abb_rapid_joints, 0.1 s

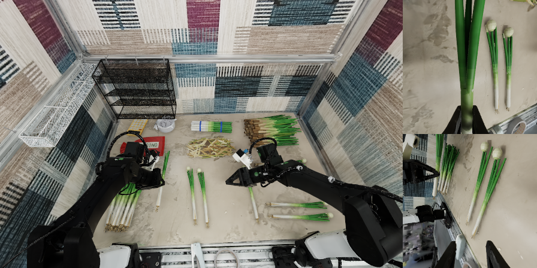R joints 20 85 46 -20 -54 19, 249 -72 121, 0 86 -51, 27 -49 -83, 36. L joints -5 78 55 -53 23 -7, 261 215 111, 16 -40 -90, -6 -91 40, 13. Camera -45 51 798, 63 -1 -78, -4 -100 -1
T_ROB_R: MoveAbsJ [20.3,84.9,45.7,-20.1,-54.2,19.4], vmax, fine, tool0;
T_ROB_R: g_MoveTo 36.2;
T_ROB_L: MoveAbsJ [-5.2,77.9,54.8,-53.3,23.0,-6.9], vmax, fine, tool0;
T_ROB_L: g_MoveTo 12.8;

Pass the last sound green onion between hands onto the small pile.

T_ROB_R: MoveAbsJ [12.7,85.8,57.1,-54.9,-36.3,-16.5], vmax, fine, tool0;
T_ROB_L: MoveAbsJ [-2.5,71.5,51.2,-59.2,-1.7,3.6], vmax, fine, tool0;
T_ROB_L: g_MoveTo 11.0;
